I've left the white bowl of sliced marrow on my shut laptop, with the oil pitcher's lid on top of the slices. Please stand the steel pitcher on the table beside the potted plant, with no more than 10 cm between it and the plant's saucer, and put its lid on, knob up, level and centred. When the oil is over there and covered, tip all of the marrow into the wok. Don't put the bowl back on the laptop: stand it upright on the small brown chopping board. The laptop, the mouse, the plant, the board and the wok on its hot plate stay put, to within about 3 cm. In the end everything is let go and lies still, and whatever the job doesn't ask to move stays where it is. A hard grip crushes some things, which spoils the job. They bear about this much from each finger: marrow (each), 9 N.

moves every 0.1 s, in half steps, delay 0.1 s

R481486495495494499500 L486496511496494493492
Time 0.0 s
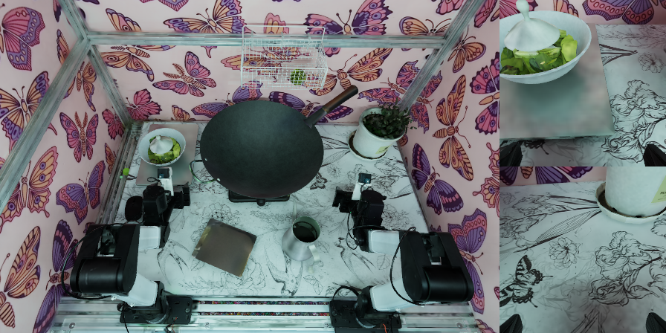C558 R591719367512547588599499487093 L435716371504541591600500496093

R464472491490488499500 L472494524491488485492
R434440477482476497489 L444482543482476471483
R412412467477466497489 L425472557475468459486
R396406441468460494485 L415472556469464449478
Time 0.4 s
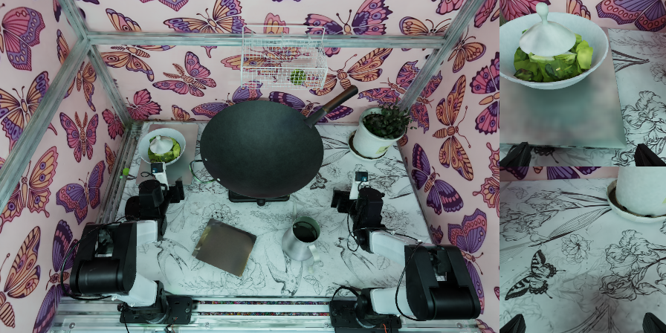C558 R583710365504550587600498496082 L427711378498543590599490507073

R394424415455456492490 L414484548460462442485
R395452386444454489486 L416510539453462438478
R404466369439454488491 L419524535451462434485
R408476352439454488486 L430544531452466436480
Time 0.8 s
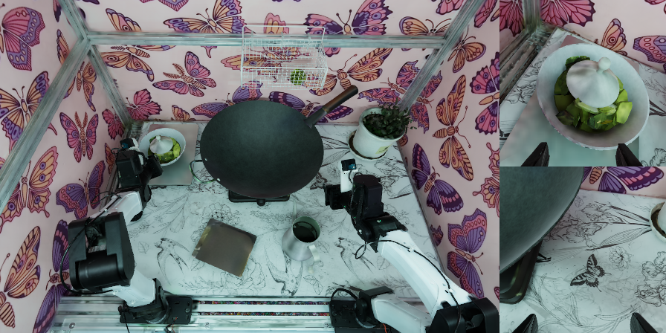C558 R566693357487559580598497518067 L412703389491552585592470527048

R413476345442454486490 L439554527454468439488
R417490337445454487486 L464556515463476450490
R422496334448456487491 L483550503470482462495
R439514345451464488489 L499536491480490475500
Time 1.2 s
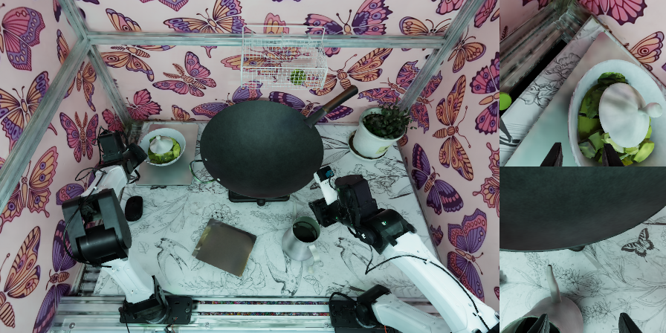C558 R548687336472576558589498546049 L400707397493567574575455548030

R451524359456470489493 L505520492488496484500
R474526396467480492494 L503510493492498491500
R486520427475488494500 L501504497496500493500
R498508462485496498500 L500502500497500495500
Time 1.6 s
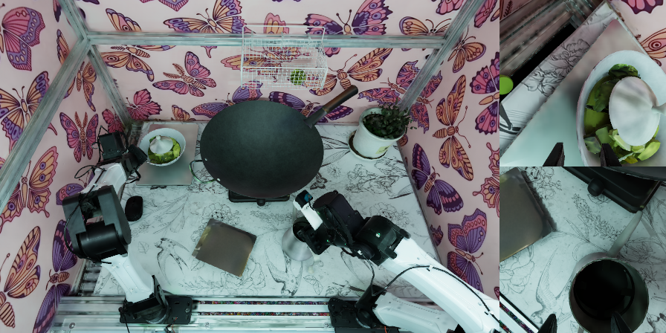C558 R539689316466587537578504562039 L401710396495571570571453553028

R504504479490500499500 L498502501497500495500
R503500486495502499500
R503498489 L499504498
R501498490 L501504497
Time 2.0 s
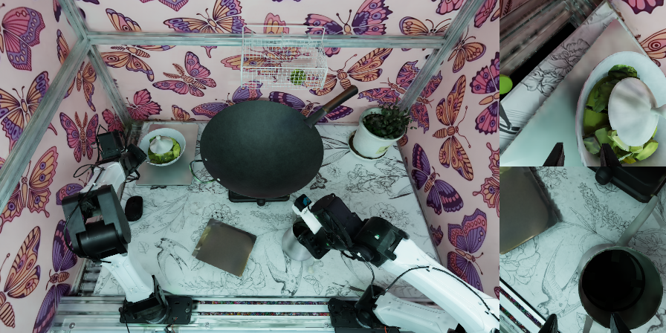C558 R539690314467588533578506562039 L400710396496572569570452553028

R503498493
R502498496
R501496497
R500494500
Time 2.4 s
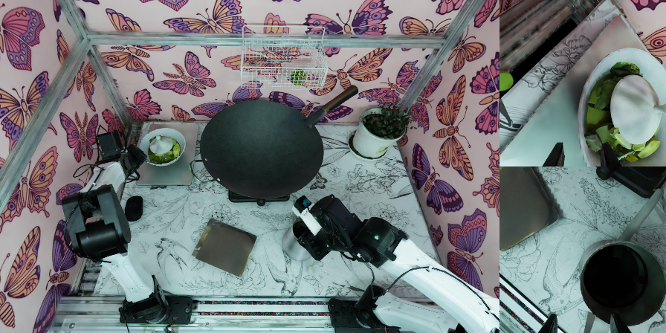C558 R539691313468589532579507562039 L401710395497573568570452554028

R498494501
R498494501
hold
hold
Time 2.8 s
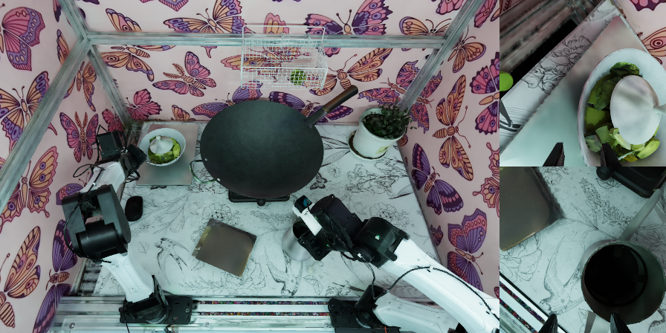C558 R539690313467589532578507562039 L401710395497573569570452554028

hold
R492516507 L497516518503504501500
R486530511 L493534535505506501500
R478548518 L493548546505508501500
R473566521 L494550548507506503500
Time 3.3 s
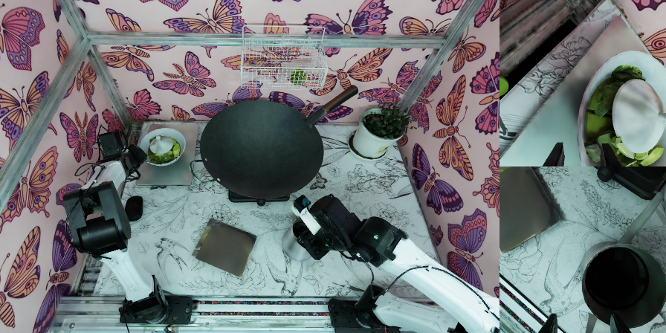C558 R538692314467589532578507562039 L400716399499573568569452553028

R474564523 L497530542508506505500
R474554523 L498512539509504506500
R479538522505500504500 L501496528509504506500
R483530518505500504500 L503490520508504505500
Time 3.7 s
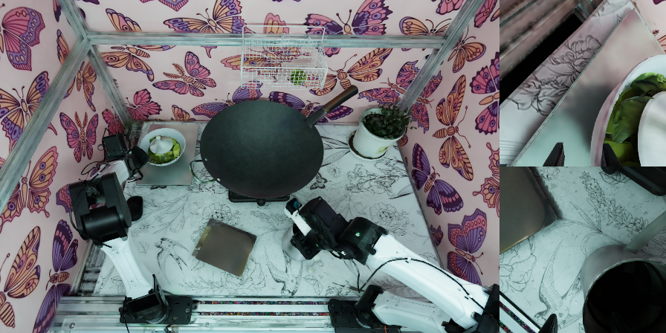C558 R535701316468590531578507562039 L399722404499572569570451553028

R489522513 L503494510505504504500
R494518509 L504496507502504503500
R498516504 L504496507502504503500
R499518503 L506496506
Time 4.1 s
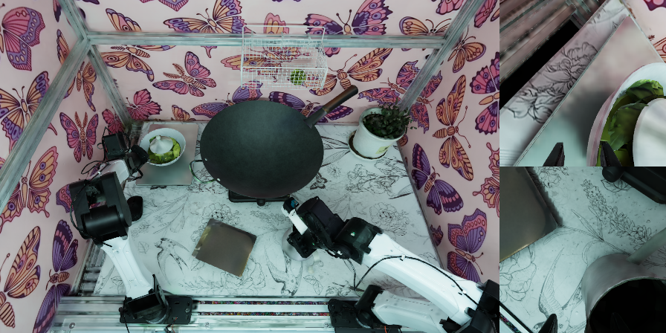C558 R533701317466589532578507562039 L398721404498572570570451552028

R503518501 L505500504
R503518501 L505502501
R503514501 L504502502
R501508502
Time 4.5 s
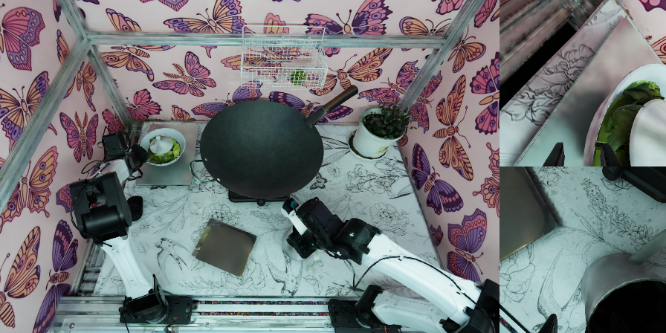C558 R533703317467589532578507562039 L399721405498571570571451551028

hold
hold
hold
hold
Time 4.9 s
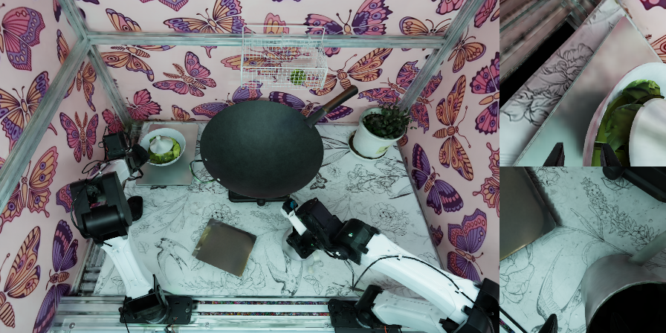C558 R533704317466589532578507562039 L399721405499571570571452550028

R503500501500500500461 L499500498500500500472
R502500499500500500461 L500500500500500500472
R502500499500500500484 L500500500500500500490
R499500498500498500495 L498500497500498500495
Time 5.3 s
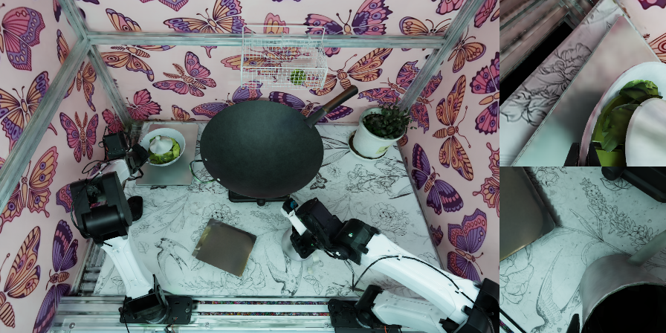C558 R533704318467589532578507562006 L399721405499571571572451550005

R501500497500498500495 L498500497500498500495
R501500497498498501495 L498500497500498500495
R504480488 L498480497
R510460478 L498458497
R522436470499500498495 L503444486500502500495
R529412466 L507432477500504500495
R549390491505504504495 L527424444503512501495
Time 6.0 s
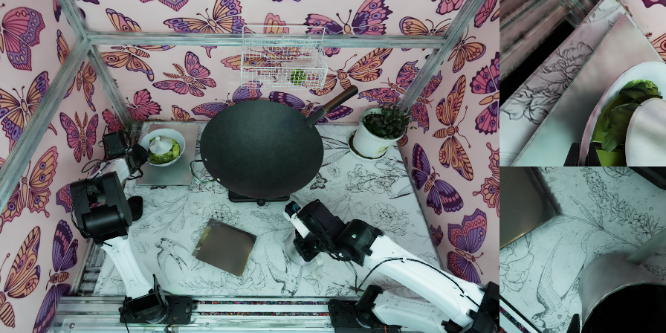C558 R537702312471592527578507562006 L399720404499573568572453551005

R568380519510508508495 L544420415506518499495
R589390558511508510495 L561420388511526498495
R600406580510506505495 L566418382515530498495
R587428597509498504495 L571420386521534496495
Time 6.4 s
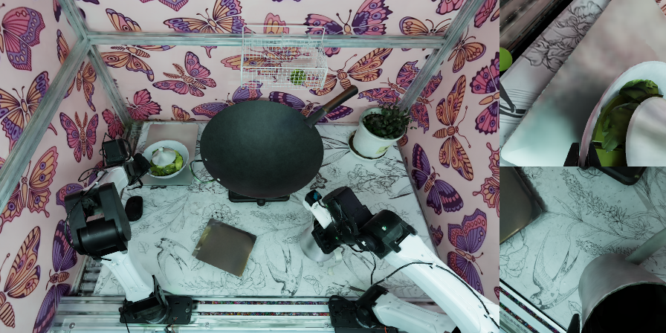C558 R549690317471591530583508554006 L405719388503578563575457550005

R568442611508490502495 L573422393525536494495
R546454626510484505495 L577422399526536493495
R538456639513486506495 L581424402528536492495
R533458646519488507495 L586424406530538491495
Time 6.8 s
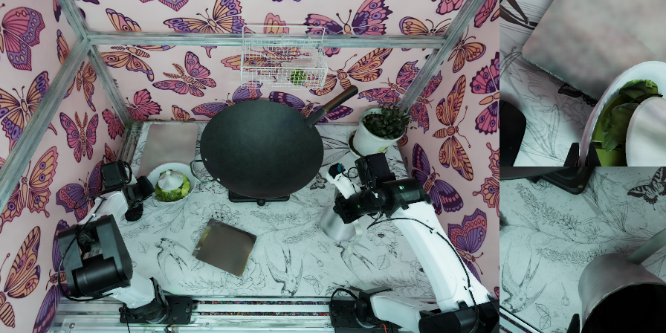C558 R565687337475593526587510549006 L415718362511580559582459540005

R534460652520492506495 L589428404530538488495
R538466655520494506495 L596434404528538488495
R543468659520498506495 L602440403524538485495
R546476657521500504495 L620446408521538485495
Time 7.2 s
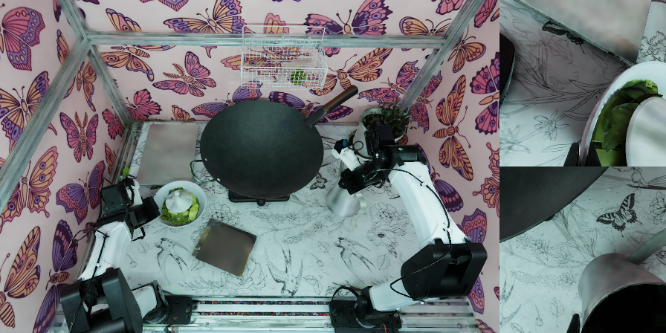C558 R573689359474593525587511549006 L426714343518578560587459526005

R549482653521500504495 L634452416517540482495
R544490635518500503495 L652460426515540482495
R540498619516500504495 L654468437511534479495
R525506583516500504495 L642474453506522480495
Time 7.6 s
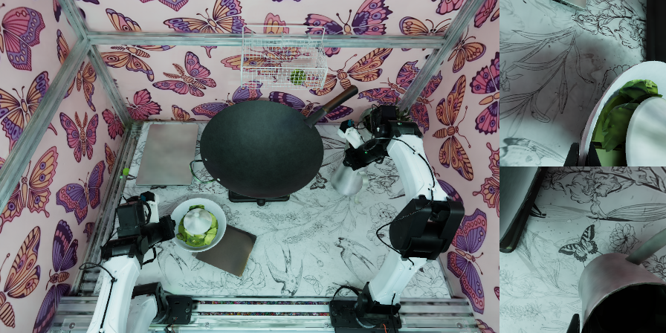C558 R581693378475593527588510547006 L444711331531575558591459505005

R512510558516500504495 L626476468505512481495
R501502537516498504495 L599472489507500481495
R497500530516498504495 L581466507512494481495
R496492528515498505495 L564458524517488478495
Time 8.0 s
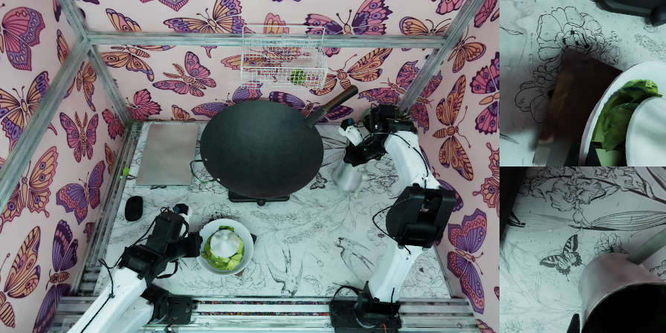C558 R584700384476593528588509546006 L464715319541579546591460489005

R498482527515498505495 L556450534520486476495
R496472528516498504495 L543444537521486473495
R498470527516498504495 L535442538521488473495
R497472525515498505495 L529442536520490471495
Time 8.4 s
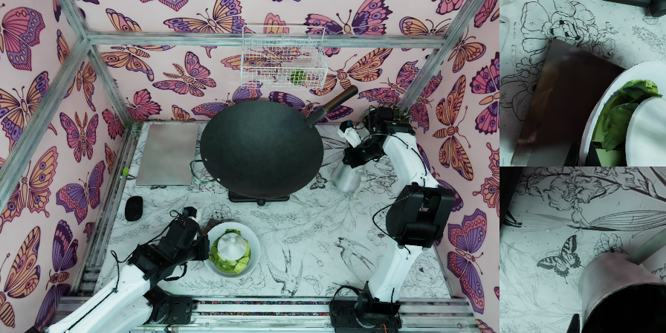C558 R584702385476593528588509546006 L468716318538580546592462491005

R496472524515498505495 L528444534519492474495
R496474521512498504495 L530444533519494474495
R499476517511500503495 L531444532519496474495
R499478514510500501495 L529446532518496475495
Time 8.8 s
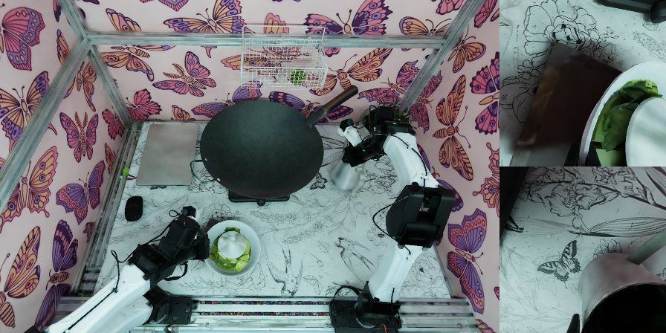C558 R583701386474592530588509547006 L468715320538579548591460493005

R502480511507500500495 L526450527517498478495
R501482506 L524458520515500482495
R500486504 L519466516511502487495
R500494500 L513476511506502491495
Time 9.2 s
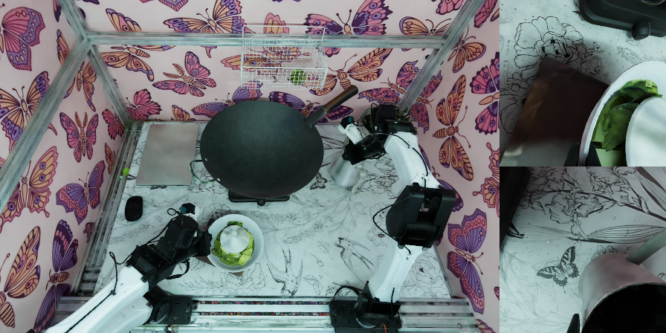C558 R584699388474591533588508547006 L470712322542574553589454492005

R499496498 L509484506504502495495
R501498497 L505488504
R499498498 L503490505
R498498497 L500492504
